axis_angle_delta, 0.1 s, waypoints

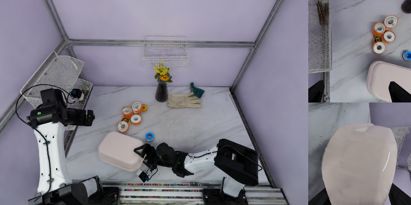R 168 110 100, 31 86 -41, 22 36 91, 78. L 268 365 295, 58 -5 -81, -9 -100 0, 95. Camera -139 36 880, 65 0 -76, 1 -100 0

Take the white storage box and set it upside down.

right position: 0.1 0.8 -2.4; rotation: -0.65 -0.73 0.21 4.8; gripper: 5.5
left position: 0.0 0.0 0.0; rotation: -0.76 0.47 0.45 0.2; gripper: 9.6
